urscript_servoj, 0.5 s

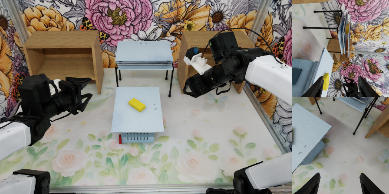R joints 17 72 65 -45 -11 -14, 308 -178 221, 53 35 -77, 57 -82 1, 65. L joints -8 50 22 18 26 -85, 299 185 225, 81 -57 -17, 14 -10 99, 60. Camera -246 11 664, 75 -3 -66, -3 -100 2
servoj([0.2902, 1.2552, 1.1377, -0.7872, -0.1842, -0.2450]) # right
rq_move(72) # right
servoj([-0.1425, 0.8718, 0.3796, 0.3060, 0.4581, -1.4877]) # left
rq_move(85) # left

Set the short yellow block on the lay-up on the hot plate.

servoj([0.2764, 1.2296, 1.1379, -0.8157, -0.2147, -0.2640]) # right
rq_move(75) # right
